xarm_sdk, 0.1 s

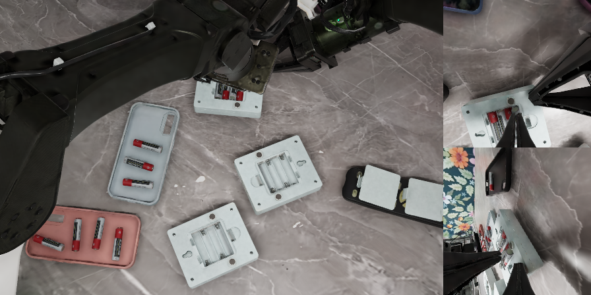R 399 -28 38, -18 84 -51, 26 -46 -85, 0. L 383 8 53, 34 -13 -93, -36 -93 0, 5. Camera 11 13 723, 35 3 -94, 1 -100 -3
right.set_servo_cartesian([398.7, -27.7, 37.6, -121.3, -7.9, 16.6])
right.set_gripper_position(0)
left.set_servo_cartesian([383.1, 8.1, 53.3, 180.0, -21.1, -21.1])
left.set_gripper_position(41)

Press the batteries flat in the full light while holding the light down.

right.set_servo_cartesian([394.7, -33.3, 16.9, -124.3, -5.5, 16.5])
left.set_servo_cartesian([373.9, 14.6, 20.7, 181.1, -16.4, -21.4])
left.set_gripper_position(29)
